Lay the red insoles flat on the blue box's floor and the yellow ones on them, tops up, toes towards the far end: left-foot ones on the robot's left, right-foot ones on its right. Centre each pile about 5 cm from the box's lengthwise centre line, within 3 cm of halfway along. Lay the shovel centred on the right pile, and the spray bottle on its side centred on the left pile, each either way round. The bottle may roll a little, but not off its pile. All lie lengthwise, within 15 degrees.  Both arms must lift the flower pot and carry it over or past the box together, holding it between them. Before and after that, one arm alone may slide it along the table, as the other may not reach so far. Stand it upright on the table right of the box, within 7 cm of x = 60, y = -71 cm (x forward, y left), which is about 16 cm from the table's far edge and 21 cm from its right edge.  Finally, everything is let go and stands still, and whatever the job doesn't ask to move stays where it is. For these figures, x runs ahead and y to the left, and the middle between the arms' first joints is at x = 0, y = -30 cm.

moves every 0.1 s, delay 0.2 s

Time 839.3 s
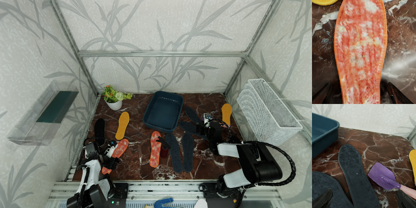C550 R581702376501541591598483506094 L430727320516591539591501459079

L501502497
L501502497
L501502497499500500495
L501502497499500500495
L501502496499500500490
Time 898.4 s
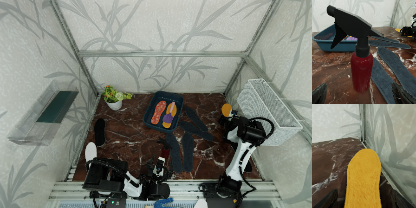C550 R637721401531530590595500468079 L509704318528520594596502471093

R499505499494500502500 L509502514500503501500
R498504498495500501500 L507504515
R498503498496500501500 L507503513
R498503498496500501500 L507503508
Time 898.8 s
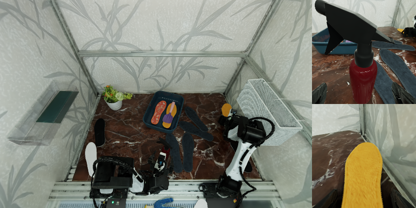C550 R637722402530534589595499468079 L510704323528520594596502471093

R498503498496501501500 L507503507
R498503498496501501500 L506504508
R498502498497500501500 L506504509
R499502499 L506504510
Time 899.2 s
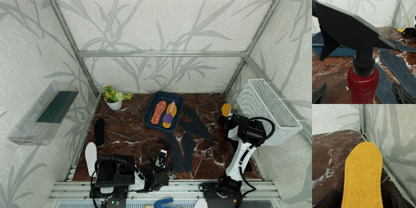C550 R637723401530535588595499468079 L512704325529520593595502470093

R499501499 L506504508
L505504505
L504504503
L503504502
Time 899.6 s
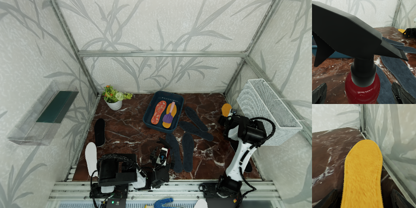C550 R637723401530537588595499468079 L513704328529520593595502470093

L502504502
L501504502
L501504502
L501503501
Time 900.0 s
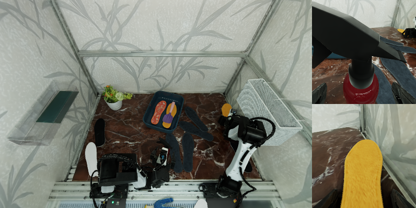C550 R637723401530537588595499468079 L513704328530520593595502469093

L501502501
hold
hold
hold
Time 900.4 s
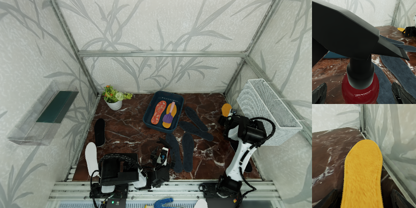C550 R637723401530537588595499468079 L514705328530521593595503469093

hold
R499500500500500500495 L500500500500501500495
R499500500500500500495 L500500500500501500495
R499500500500500500494 L499500500500500500494
R499500500500500500494 L499501499500500500494
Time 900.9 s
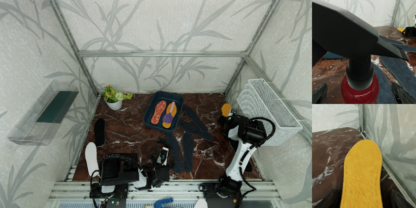C550 R637723401531537588594499467074 L514705328531520593595503468089

R500500500500500500494 L498501499500500500494
R501500499500500500494 L498501499500500500494
R501500499500500500494 L498501499500500501494
R502500499500500500494 L498501499500500501494
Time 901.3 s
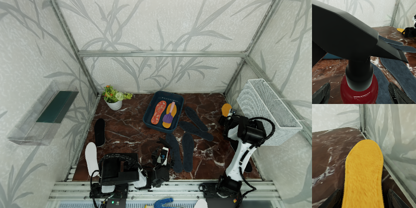C550 R636723401531537588595499468067 L514704328531520593595502468081

R502500499500500500494 L498501499500500501494
R501500500500500500494 L499501500500500501494
R501499500500500501494 L499500500500500501494
R500497500500500501494 L500500500500500500494
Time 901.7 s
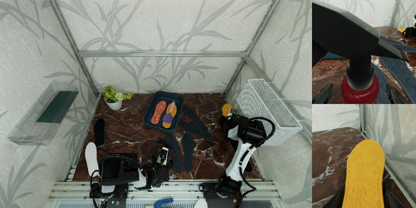C550 R636723401531537588595498468058 L514705328531520593595503468073

R501494500500500501494 L500500500500500500494
R499491500500500501495 L500500500500500500494
R499492501500500500507 L500500500500500500494
R500492502 L500500500500500500494
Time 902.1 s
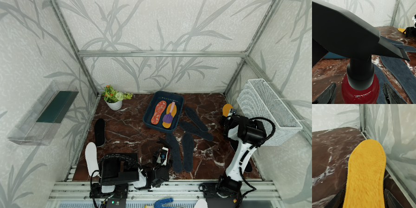C550 R636723401530538587595498468057 L514705328531520593595503468064

R501493502 L500500500500500500494
R502493502 L500500500500500500494
R502493502 L500500500500500500494
R501493502 L500500500500500500494
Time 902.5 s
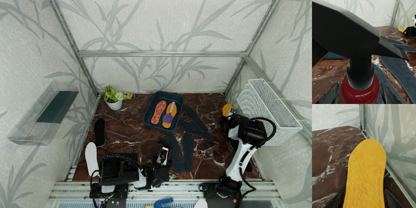C550 R636723400530539587595498468057 L514705328531520593595503468056

R501493503 L500500500500500500494
R501493503 L500500500500500500494
R502493503 L500500500500500500494
R502493503 L500500500500500500494
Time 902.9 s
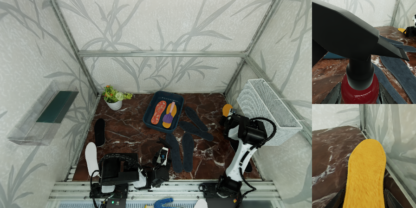C550 R636723400530540587595498468057 L514705328531520593595503468048

R501494503 L500500500500500500494
R501494503 L500500500500500500495
R502494503 L500500500500500500495
R502494502 L500500500500500500507
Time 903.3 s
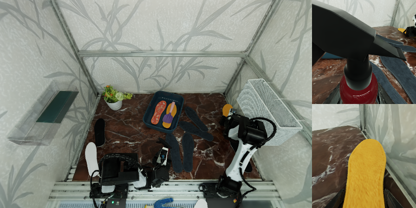C550 R636723400530540587595498468057 L514705328531520593595503468045

R501494503
R501495503
R501495502
R501496502
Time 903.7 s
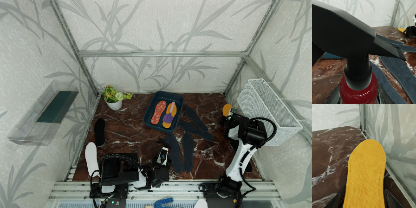C550 R636722400530539587595498468057 L514705328531520593595503468045

R501496502
R501497502
R501498501
hold
